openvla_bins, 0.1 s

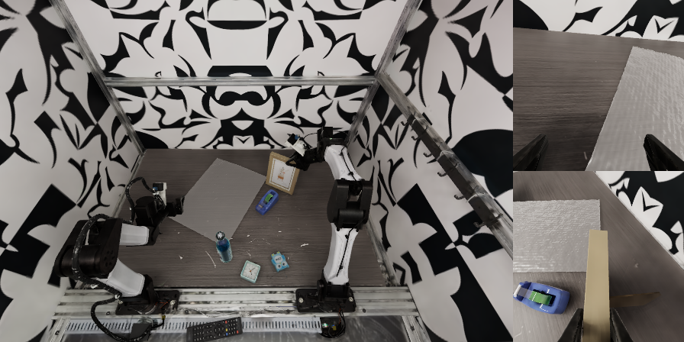R 145 -43 947, -70 15 69, 46 -66 60, 22. L -369 118 947, 10 -42 90, 99 1 -10, 90. Camera 887, 1 -63 -77

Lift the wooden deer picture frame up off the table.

128 128 128 128 128 128 0 128 128 128 128 128 128 255
